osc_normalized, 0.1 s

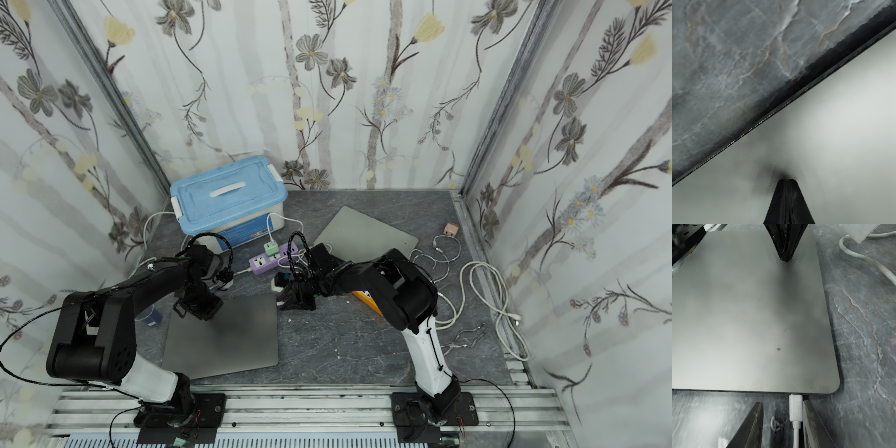R 271 85 25, -18 83 -53, 98 19 -5, 27. L 234 293 26, -3 1 -100, -49 -87 1, 0. Camera -127 -68 887, 63 0 -78, 0 -100 0

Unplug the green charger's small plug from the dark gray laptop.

[-0.002, 0.007, -0.015, 0.000, 0.000, 0.000, 0.46, 0.000, 0.000, 0.000, 0.000, 0.003, 0.002, 1.00]
